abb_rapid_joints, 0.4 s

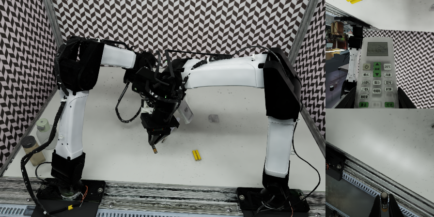R joints 67 102 85 -60 -11 42, 110 59 134, -11 26 -96, 44 -85 -28, 9. L joints -25 114 83 -49 75 -105, 278 -9 169, -39 -88 -26, 92 -38 -10, 53. Camera -393 4 707, 75 4 -66, 5 -100 0
T_ROB_R: MoveAbsJ [67.3,102.3,84.6,-60.2,-11.3,42.3], vmax, fine, tool0;
T_ROB_R: g_MoveTo 9.4;
T_ROB_L: MoveAbsJ [-25.5,114.2,82.5,-48.9,74.6,-105.1], vmax, fine, tool0;
T_ROB_L: g_MoveTo 52.6;

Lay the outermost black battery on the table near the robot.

T_ROB_R: MoveAbsJ [68.1,119.1,96.3,-69.4,-4.8,28.8], vmax, fine, tool0;
T_ROB_R: g_MoveTo 7.5;
T_ROB_L: g_MoveTo 12.1;
